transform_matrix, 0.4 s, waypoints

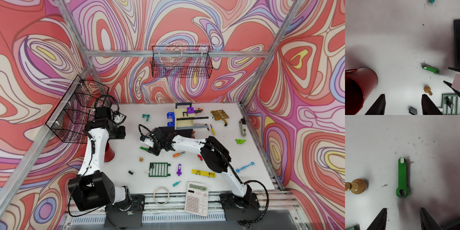R 298 191 44, 21 56 -80, 94 -34 1, 41. L 309 348 201, 40 -4 -91, 0 -100 4, 44. Camera -123 65 890, 64 -2 -77, -2 -100 1
right matrix: 0.267 0.942 0.205 0.298 0.759 -0.337 0.557 0.191 0.593 0.007 -0.805 0.044; gripper: 0.041
left matrix: 0.915 -0.002 0.403 0.309 0.016 -0.999 -0.040 0.348 0.403 0.043 -0.914 0.201; gripper: 0.044

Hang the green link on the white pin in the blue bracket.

right matrix: 0.266 0.943 0.199 0.304 0.760 -0.332 0.558 0.213 0.593 0.003 -0.805 0.013; gripper: 0.042
left matrix: 0.915 -0.003 0.404 0.309 0.016 -0.999 -0.042 0.347 0.403 0.045 -0.914 0.201; gripper: 0.045
